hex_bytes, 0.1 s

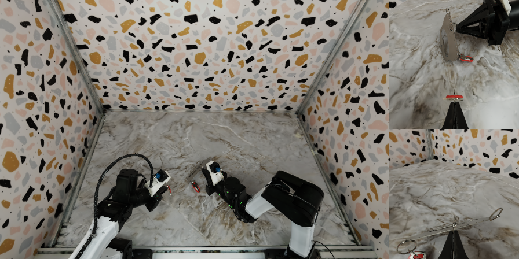R 62 799 432, -60 21 77, 79 0 61, 2. L -96 760 333, 64 58 50, 60 3 -80, 2. Camera 875, 2 77 64, 100 -2 0

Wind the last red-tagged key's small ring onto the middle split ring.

8388017F47F682F822FFF85F7DB8297F282F8D4FFF
